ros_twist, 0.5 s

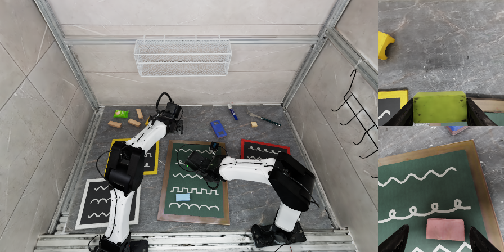R 302 -71 65, 59 -14 -80, -33 -94 -9, 79. L 509 81 100, 55 -8 -83, -12 -99 2, 60. Camera -111 69 898, 62 -7 -78, -11 -99 1

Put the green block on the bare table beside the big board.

right_twist: {linear: {x: -0.006, y: -0.006, z: -0.059}, angular: {x: -0.12, y: 0.10, z: 0.00}}
right_gripper: {position: 0.079}
left_twist: {linear: {x: 0.036, y: -0.123, z: -0.037}, angular: {x: 0.01, y: 0.06, z: -0.10}}
left_gripper: {position: 0.044}
